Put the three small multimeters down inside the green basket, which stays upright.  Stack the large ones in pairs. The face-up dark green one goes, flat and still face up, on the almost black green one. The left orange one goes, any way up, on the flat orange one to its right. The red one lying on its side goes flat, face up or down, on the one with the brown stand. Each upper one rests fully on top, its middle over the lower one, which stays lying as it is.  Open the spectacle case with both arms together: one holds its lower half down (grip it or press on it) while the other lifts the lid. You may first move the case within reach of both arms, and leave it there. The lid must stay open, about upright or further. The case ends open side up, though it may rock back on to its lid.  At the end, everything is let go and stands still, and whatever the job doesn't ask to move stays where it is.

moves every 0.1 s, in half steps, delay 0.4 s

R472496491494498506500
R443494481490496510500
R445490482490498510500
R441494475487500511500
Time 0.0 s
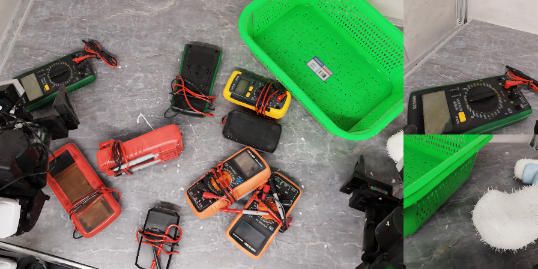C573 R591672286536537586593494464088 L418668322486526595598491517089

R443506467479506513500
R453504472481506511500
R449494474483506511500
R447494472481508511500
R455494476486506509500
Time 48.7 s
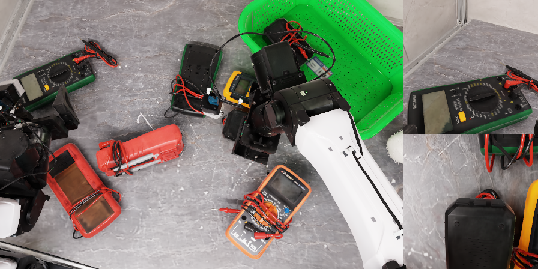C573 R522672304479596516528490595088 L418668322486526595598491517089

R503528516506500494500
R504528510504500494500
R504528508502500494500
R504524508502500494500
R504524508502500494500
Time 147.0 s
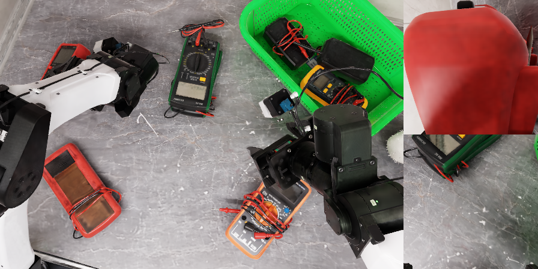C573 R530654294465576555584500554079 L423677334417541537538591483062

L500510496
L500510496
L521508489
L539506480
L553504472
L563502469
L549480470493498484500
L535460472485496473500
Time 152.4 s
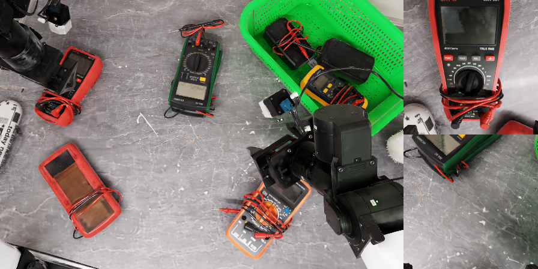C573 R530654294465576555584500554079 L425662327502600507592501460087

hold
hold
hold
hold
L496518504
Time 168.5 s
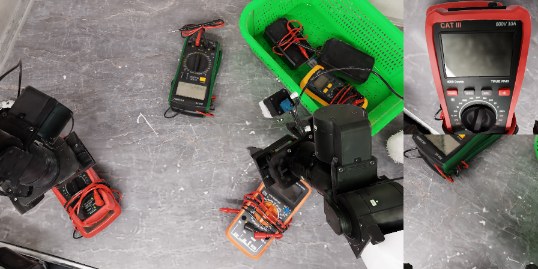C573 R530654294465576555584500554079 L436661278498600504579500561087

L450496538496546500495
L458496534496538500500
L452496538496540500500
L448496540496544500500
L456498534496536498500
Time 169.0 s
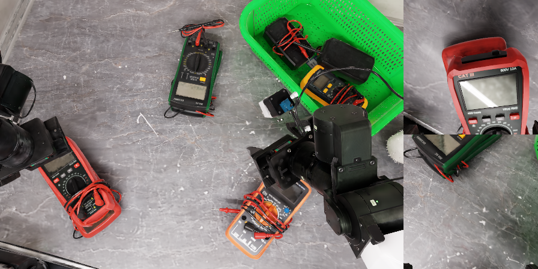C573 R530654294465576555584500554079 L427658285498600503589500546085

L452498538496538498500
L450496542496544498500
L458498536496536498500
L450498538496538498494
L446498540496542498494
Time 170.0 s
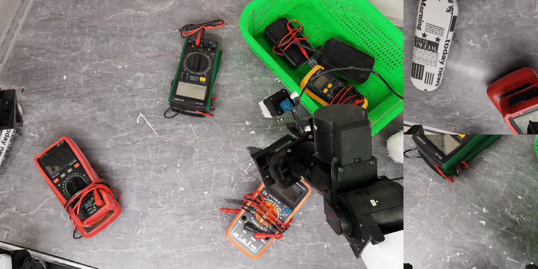C573 R530654294465576555584500554079 L406654300498600501599501510078

L475508517496522498500
L477508513496520498500
L475506517496518498500
L475508517496516498500
L479508515496514498500
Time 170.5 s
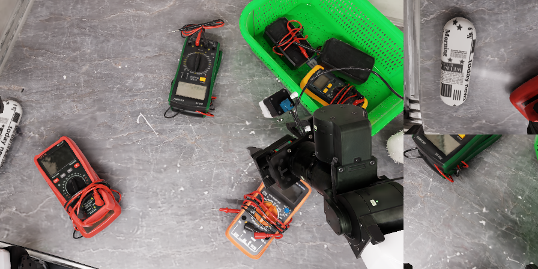C573 R530654294465576555584500554079 L398652306498600502600502494078

L481510511496514498500
L481510511496512498500
L481510511496512498500
L485512511496510498500
L490512508496506498500
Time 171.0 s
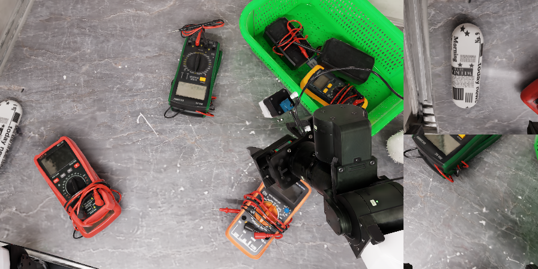C573 R530654294465576555584500554079 L394651309498600501599502486078

L494514504496504498500
L494512502
L494514504
L494514504
L494512504
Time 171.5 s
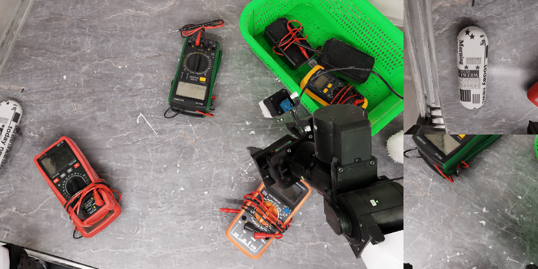C573 R530654294465576555584500554079 L392650311498600501598502481078

L496506504
L498502504
hold
hold
L502530504
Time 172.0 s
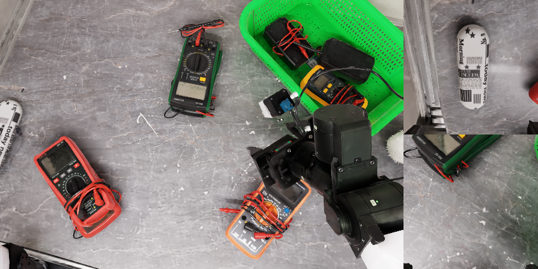C573 R530654294465576555584500554079 L392652310499600499598501480078

L504560504
L504562502
L506570504
L503574512506502500500
L506564508
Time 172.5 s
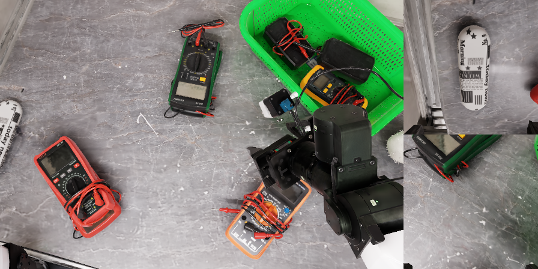C573 R530654294465576555584500554079 L391653311499600499598501480078

L506568510
L505564514
L506564510
L508562506
L506552506
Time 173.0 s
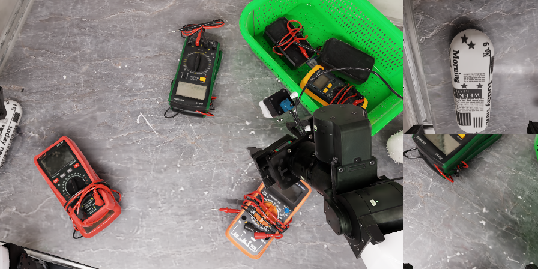C573 R530654294465576555584500554079 L392667310499600497598500480078

L508544504
L508534502
L508530500
L508528498
L510530494
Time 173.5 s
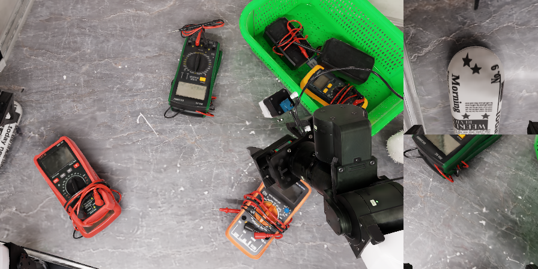C573 R530654294465576555584500554079 L391677311499600499598501480078

L510532492
L510532492
L510530492
L510524494
L510518494
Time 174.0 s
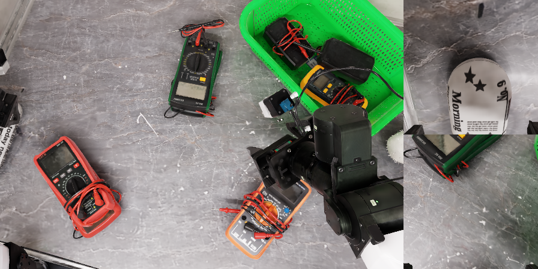C573 R530654294465576555584500554079 L391681312498600500598502480078

L510514492
L510512490
L510512490
L508510490
L506506496
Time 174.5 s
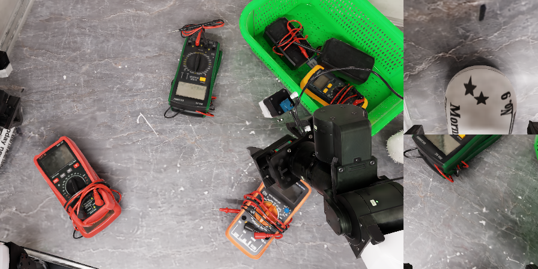C573 R530654294465576555584500554079 L391683312498600501598502480078

L504504498
hold
hold
hold
hold
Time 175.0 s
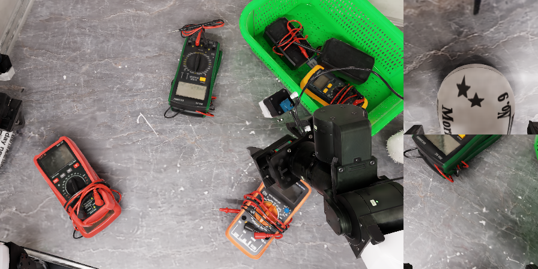C573 R530654294465576555584500554079 L392685311499600499598500480078

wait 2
L500500500500500500460
L500500500500500500460
L500500500500500500460
L502500500500500498460
L502500500500500498460
L502500498500500498460
hold
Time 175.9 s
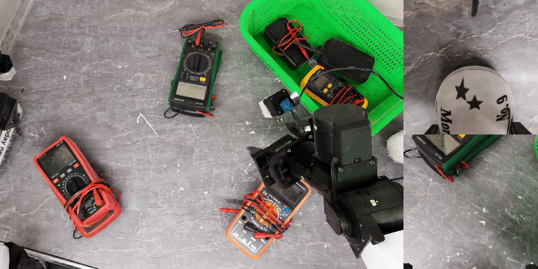C573 R530654294465576555584500554079 L392685311499600500598501479051

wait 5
L500492500
L500484500
L500466500
L500450502
L498432504
L492416508504498504490
L490426508506498506490
L490442504506498508490
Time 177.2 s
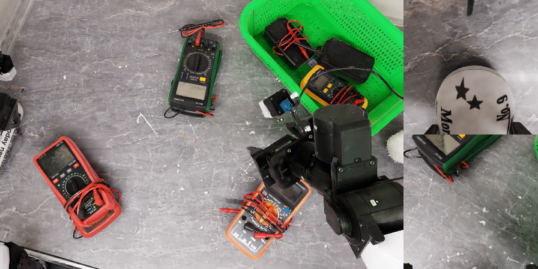C573 R530654294465576555584500554079 L393685311501600499598499479051

L490456500506498508490
L490464502506498508490
L488464505506498508490
L488464507508498508490
L488466507508498508490
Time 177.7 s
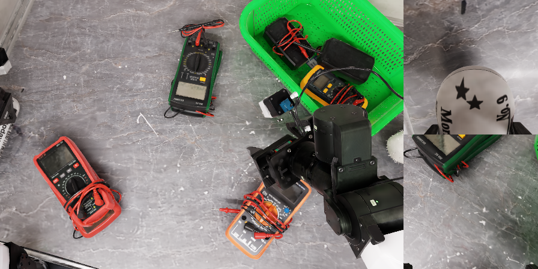C573 R530654294465576555584500554079 L393678311503600497598496479051

L488476505506498508490
L492490502
L494502500
L496504500
L498504500
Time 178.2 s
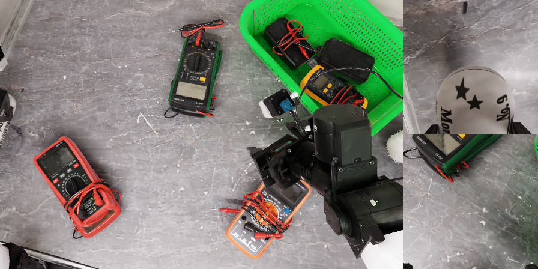C573 R530654294465576555584500554079 L393674312502600500598498479051

L500504502
L500504502
L500504502
L500504502
L500504502
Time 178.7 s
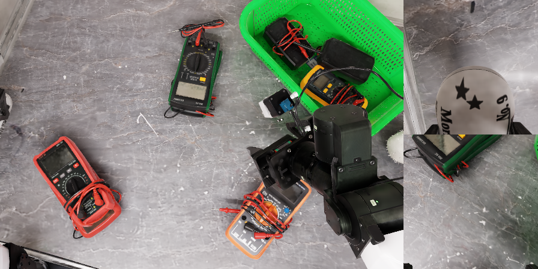C573 R530654294465576555584500554079 L392673312500600500598500480051

L500504502
L500504502
L500504500
L500504500
L528494511
L553484522498496498490
L553482522
L561478521498492498490
L563478515496488498490
L554484508494488498490
L561482515496488498490
L565480515494486498490
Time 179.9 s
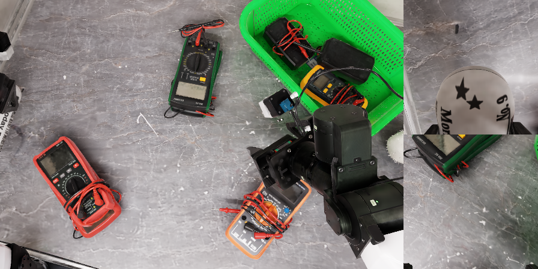C573 R530654294465576555584500554079 L398670316499600502598502479051

L554484510494488498490
R474510501 L560482513496488498490
R448520504502500502500 L564482511494488498490
R448522504 L552486508494488498490
R446534510 L563490513494488498490
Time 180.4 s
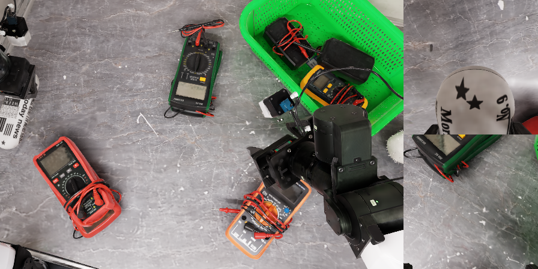C573 R530654294465576555584500554079 L408666321499600502599502483051

R445542512500506500500 L568496509494486498490
R453538512500506498500 L556498506494488500490
R448538510500506500500 L566506505494488500490
R445538514502508500500 L570512507494486500490
R455534514502508500500 L556512504494488498490
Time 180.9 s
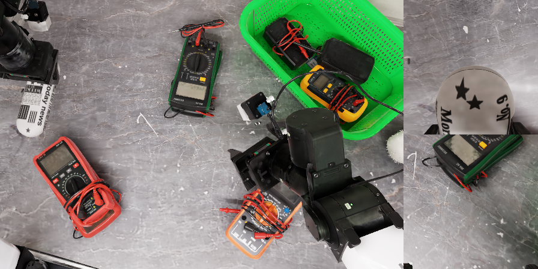C573 R520655294462574555582500557079 L422662326499600503599501488051

R447534514502508500500 L564522505496488498490
R443532518504508500500 L566528503496486498490
R451524518504508500500 L554524504498486498490
R443522520506506502500 L562534507498488498490
R439516523508508502500 L564540509500486498490
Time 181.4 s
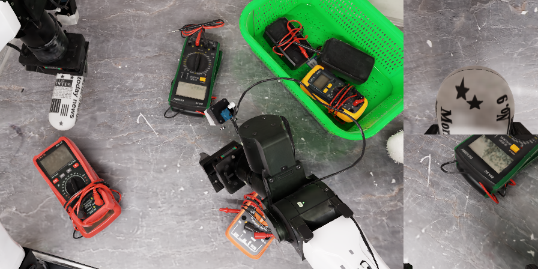C573 R509661294461574554582501558079 L434663329499600502600501492051

R447510526508508504500 L552534510500488498490
R439516523508508502500 L562540511502488498490
R437520523508508502500 L566542511502486498490
R447516522508508502500 L554534510502488498490
R445518520506506502500 L552538508502490498490
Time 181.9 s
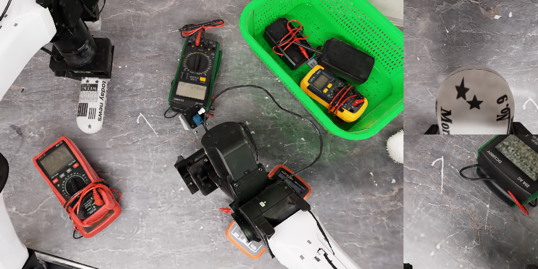C573 R497667294461575554582501558079 L446669330498600499600502498051

R451518520506508502500 L544534510502490496490
R447516524506508502500 L540532510502490496490
R463514518506506502500 L532526507502492498490
R469512517504506500500 L522524505
R475510517504508500500 L514520503
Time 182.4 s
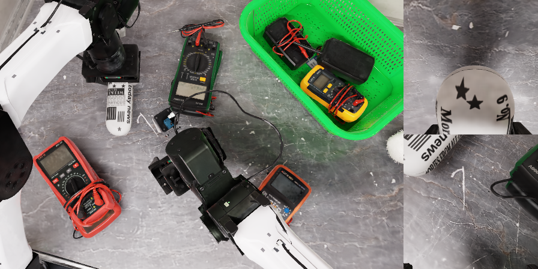C573 R486671295461573555582500557079 L457676331498600500600502503051

R471510517506506500500 L508520502
R473516511504506500500 L504524498
R477516511504506500500 L504528494
R481514515504506500500 L502530490
R481510515504506500500 L501532488494500500490
